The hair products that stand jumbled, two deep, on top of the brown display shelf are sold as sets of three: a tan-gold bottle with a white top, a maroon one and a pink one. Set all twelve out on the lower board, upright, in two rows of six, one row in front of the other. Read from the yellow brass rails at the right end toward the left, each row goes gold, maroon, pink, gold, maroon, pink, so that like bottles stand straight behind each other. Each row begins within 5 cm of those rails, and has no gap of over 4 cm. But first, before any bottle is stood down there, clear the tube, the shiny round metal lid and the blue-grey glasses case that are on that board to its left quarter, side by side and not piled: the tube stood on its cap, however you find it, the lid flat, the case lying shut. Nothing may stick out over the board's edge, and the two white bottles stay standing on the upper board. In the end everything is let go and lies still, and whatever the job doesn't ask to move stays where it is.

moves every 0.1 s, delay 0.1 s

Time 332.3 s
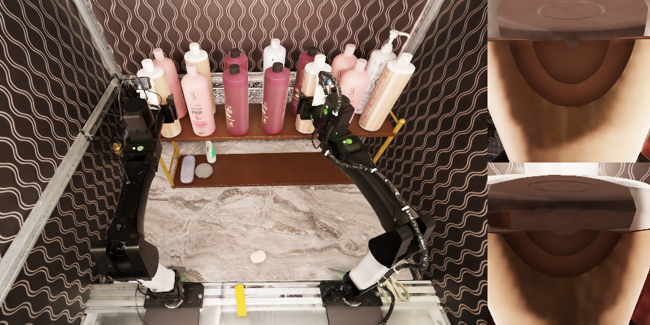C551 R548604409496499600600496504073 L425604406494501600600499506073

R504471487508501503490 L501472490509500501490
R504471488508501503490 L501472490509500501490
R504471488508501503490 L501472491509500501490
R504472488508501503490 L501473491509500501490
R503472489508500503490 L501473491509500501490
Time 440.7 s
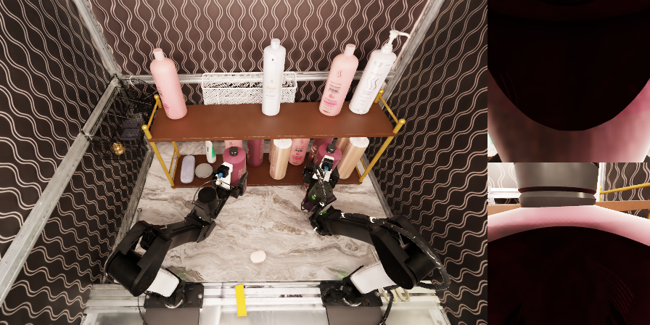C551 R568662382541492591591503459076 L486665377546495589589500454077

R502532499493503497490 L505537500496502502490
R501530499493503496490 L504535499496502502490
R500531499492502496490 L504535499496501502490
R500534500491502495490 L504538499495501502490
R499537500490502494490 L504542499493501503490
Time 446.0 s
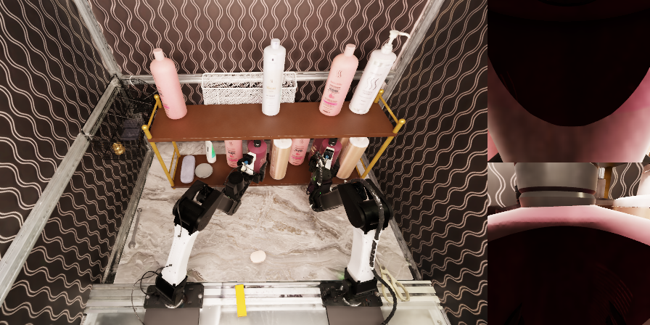C551 R584683410547494588588497453076 L507687408550493586587499450077

R501500502 L498503503
L499503502
L499503501
L499503501
L499503501
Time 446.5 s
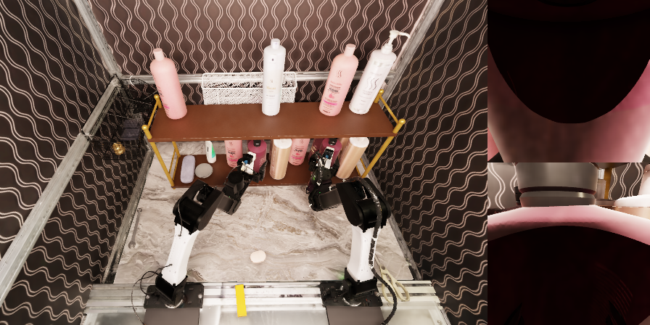C551 R584683410547493588588498453076 L507687409550493586587499450077

L499503501
L499503501
L499503501
L499503501
L499503500
L499502500
L500502500
R500500500500500500518 L500503500499499501516
R500499500500500500518 L500502500499499501516
R500500500500500500516 L500502500499500501515
R500517498492500499500 L500521498493500504500
R500528497487500498500 L500535498488500507500
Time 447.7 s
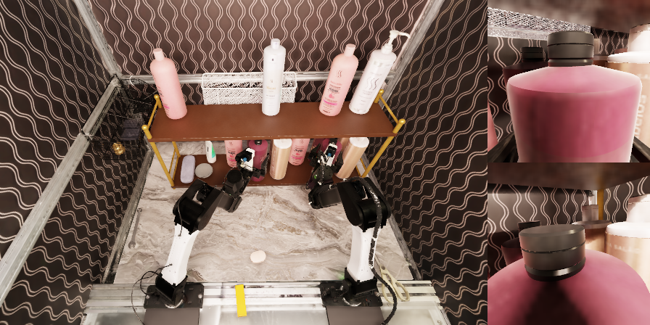C551 R584675411547484587588506453092 L507678409549481585587499450091

R500529498487500497500 L501536498488500507500
R495527490488500498500 L495536487488500507500
R490522482490500498500 L489532476490500506500
R485517474493500499500 L485524466492500504500
R480510471496500499500 L484509462497500501500
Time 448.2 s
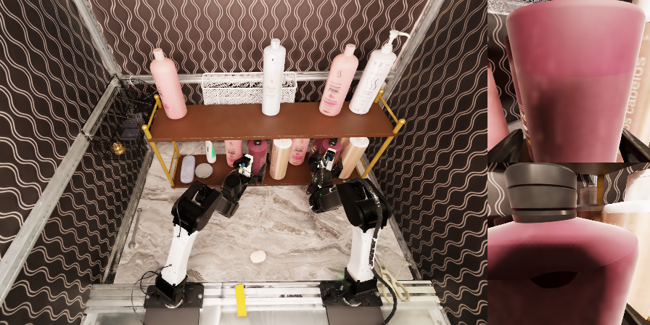C551 R584682407547491588588500452092 L504687404549491587587500451091

R478505469 L484499461
R485501476 L490496471
R492498473500499500500 L490488473501497499500
R496495468500497500500 L487482473500495500500
R495495461499495500500 L482478469499493500500
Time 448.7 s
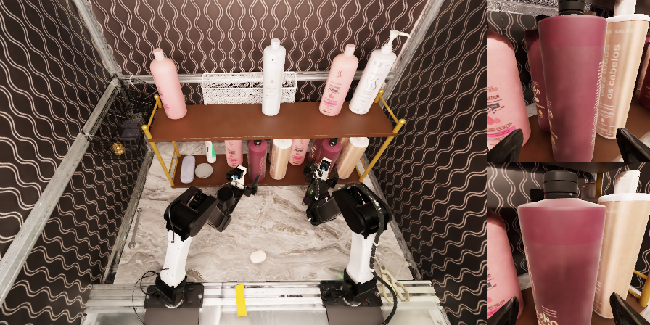C551 R578684396545493589589499454092 L497688391547493588588499453091

R494480463499491500500 L470466478499490500500
R493466466499487500500 L459463488497489501500
R494453478498485500500 L452463496494488503500
R493452489496484499500 L447467502492488504500
R491462501491484497500 L449477504489489506500
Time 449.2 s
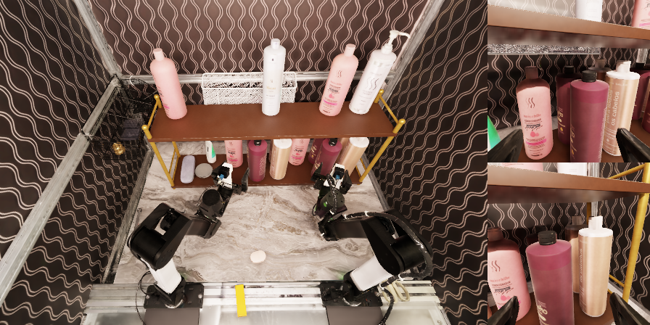C551 R579666380536486592593504464092 L483663382536482592593498464091

R491471508486484495500 L452487504485490507500
R489470512485484495500 L455489505484491507500
R489468511485483496500 L456484506484492506500
R489468512485483497500 L457477507486493504500
R489468513485483497500 L458476506486494503500
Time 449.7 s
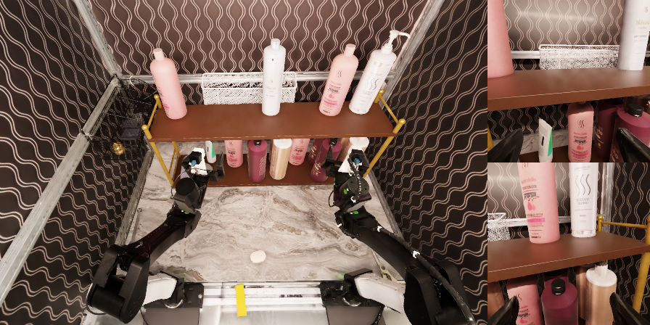C551 R580640380522484596598503478092 L459643382518484597598498482091

R489469518486482497500 L459477506486495503500
R489469522486481498500 L459477507485495502500
R489471530487483498500 L461475513485495501500
R487475538487484499500 L463473518486494500500
R487485548487488499500 L468475530487496500500
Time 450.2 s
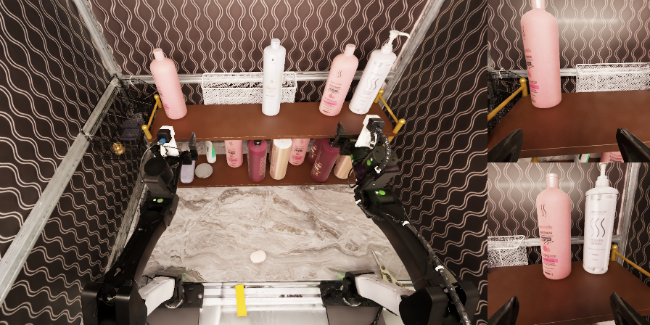C551 R580616386506486599600499494092 L437621384503486599600500497091

R489490552488491500500 L472481543486497499500
R492497549489494500500 L481496550485500499500
R494502541491496501500 L491505546486502499500
R496506532492497501500 L498511538488504498500
R497506526493498501500 L500510531490504498500
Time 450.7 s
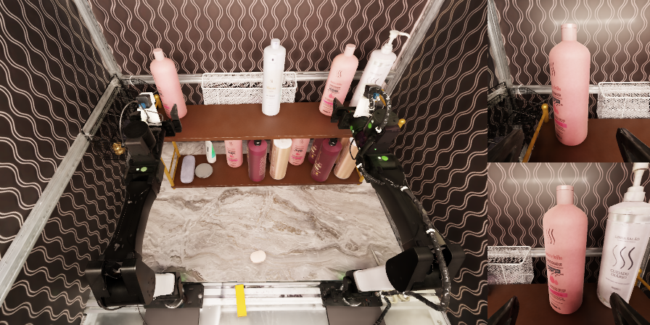C551 R577606404498492600600498502092 L426606399496491599600501504091

R498506522494499501500 L499508524491503498500
R498507519494499501500 L500508521492503498500
R498509518495499501500 L502510519493503498500
R498510517495499501500 L502512519493503498500
R499511516495499500500 L502514519492502498500
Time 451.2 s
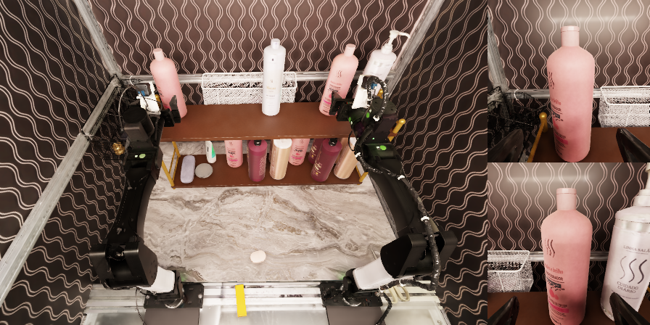C551 R577604408498493600600498502092 L425603404497492600600501503091

R499510515495499501500 L502514518493502498500
R499509514495499501500 L502512517493502498500
R498509514495499501500 L502512516493502498500
R498510513495499500500 L502513515493502498500
R498511511495499500500 L502515512493502498500
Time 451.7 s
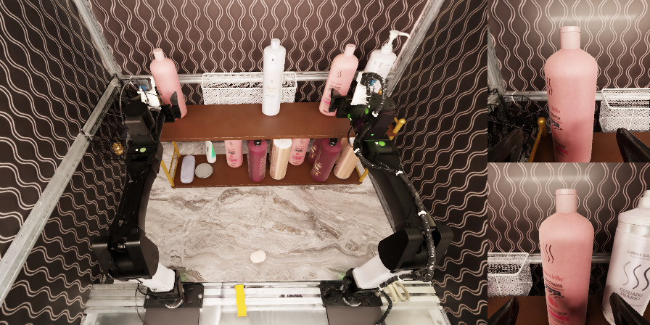C551 R577603411498493600600498502092 L425602408497492600600501503091

R498513510495499500500 L502517510493502498500
R498512509495499501500 L502516509493502498500
R498512509495499501500 L502516509494502498500
R499511507496499501500 L502515508494502498500
R499508504497499500500 L502511505496502499500
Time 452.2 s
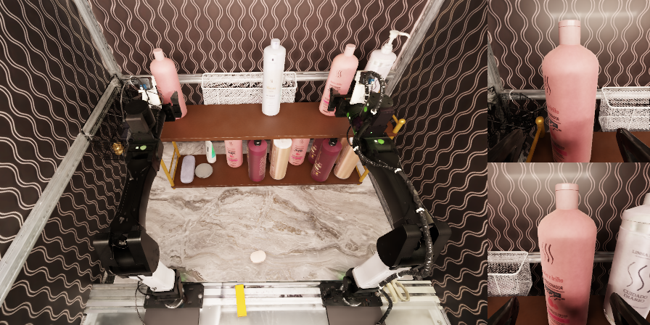C551 R577606413497496600600499503092 L425605411498496600600500502091

R500503501 L501505502
hold
L500496499
R500498500 L500496499
L500497499
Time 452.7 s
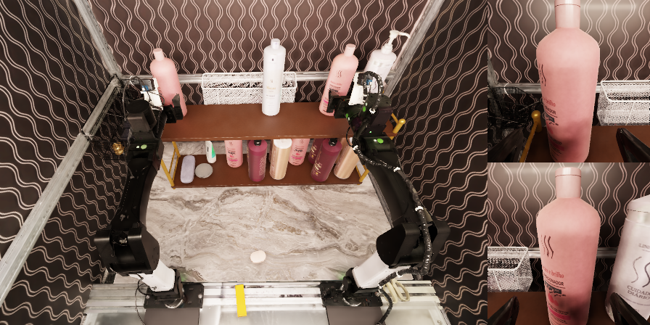C551 R576607414496498600600499504092 L426607411499499600600499501091

L500498499
L500498499
L500498500
L500498500
L500498500
hold
R501499511 L500498511
R502499522 L499498522
R503500533 L499499534
R503504534 L500505537
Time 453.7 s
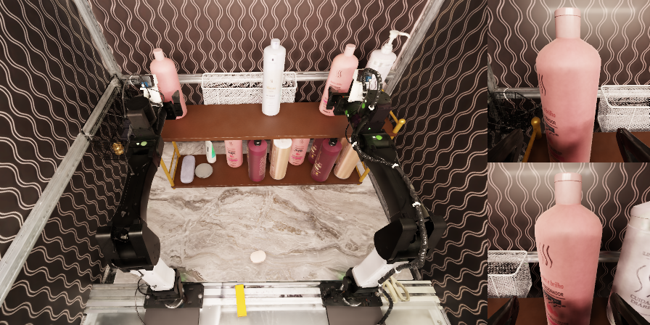C551 R577605418496497600600499504092 L425605415499497600600499501091

R502505530 L500508534
R500504523 L501508527
R500503515 L501506519
R500504512 L502506515
R500506511 L502508514497499500500
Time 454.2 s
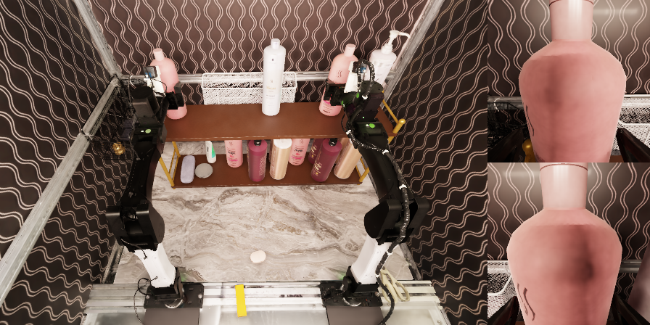C551 R577605429497495600600499503092 L425604426500495600600499500091

R501507511 L502510514496499500500
R501509511497500500500 L501513514496499500500
R501510511496500500500 L500514514495499500500
R501509511497500500500 L500514513496499500500
R501508510497500500500 L501512513496499500500
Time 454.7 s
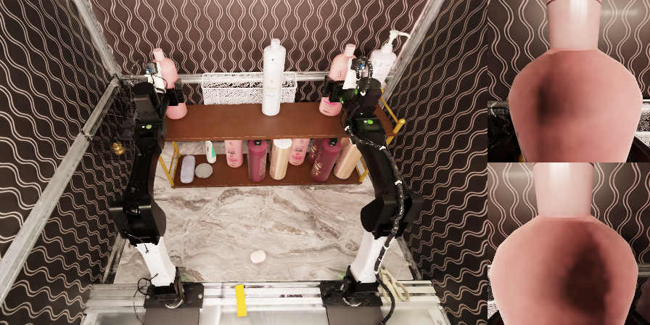C551 R577605433497495600600499503092 L424603430500495600600499500091

R501509507497500500500 L501512509496499500500
R501509504497500500500 L501512507496499500500
R501508502497500500500 L501512505496499500500
R501508502497500500500 L501512505496499500500
R501508502497500500500 L501511505496499500500
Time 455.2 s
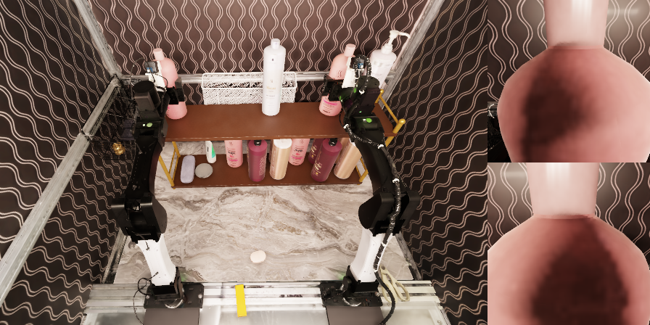C551 R577605434497495600600499503092 L424604432500496600600499500091

R501507502497500500500 L501511504497499500500
R500506501 L501508503
R500505501 L500505501
R500504501 L500503501
R500502501 L499503501
